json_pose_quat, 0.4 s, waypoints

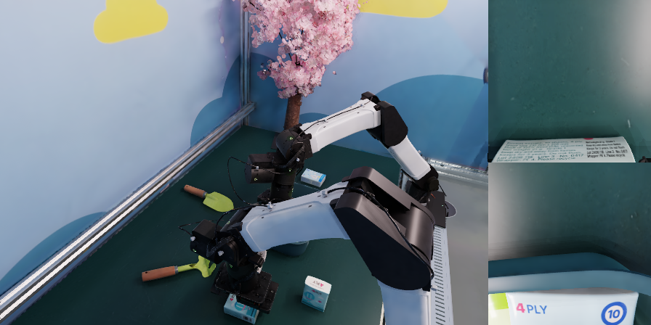R 348 50 46, 1 21 -98, 99 -11 -1, 45. L 330 263 20, 0 -13 -99, -100 -9 1, 86. Camera 157 611 651, 38 -74 -56, -89 -46 0
{"right": {"position": [0.348, 0.050, 0.046], "rotation": [0.076, -0.740, -0.664, -0.075], "gripper": 0.045}, "left": {"position": [0.330, 0.263, 0.020], "rotation": [0.050, 0.738, -0.672, 0.045], "gripper": 0.086}}

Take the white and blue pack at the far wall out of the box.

{"right": {"position": [0.348, 0.041, 0.128], "rotation": [0.076, -0.744, -0.659, -0.083], "gripper": 0.042}, "left": {"position": [0.328, 0.263, 0.022]}}
